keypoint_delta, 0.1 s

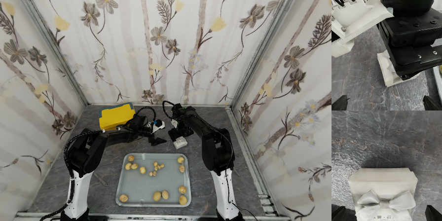R 93 746 464, -2 100 5, 91 -1 40, 90. L -7 721 471, 90 42 12, 12 3 -99, 89. Camera 803, 1 73 68, 100 -1 0

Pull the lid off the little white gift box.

R498518503506499491497501488 L512513499488498465512509476
